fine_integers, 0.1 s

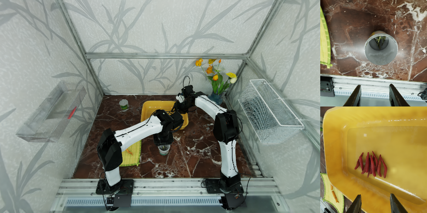R 454 -52 121, 17 54 -82, 11 -84 -53, 39. L 187 40 165, -1 1 -100, 12 -99 -1, 39. Camera -128 59 868, 64 -1 -76, 0 -100 0
45350,-5199,12131,-25548,-718,-2640,3915,18665,3996,16476,-31213,-1915,75,3889

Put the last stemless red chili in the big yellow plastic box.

44780,-5387,12533,-25503,-702,-2340,4020,18748,3835,16992,-31315,-2108,94,3954
